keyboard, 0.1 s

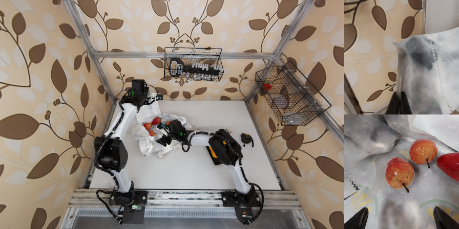R -79 848 489, -77 56 30, 38 3 93, 85. L -162 603 649, 4 55 84, -9 83 -54, 2. Camera 890, 0 78 62, 100 0 0

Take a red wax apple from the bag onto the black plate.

R> f1 L> x2
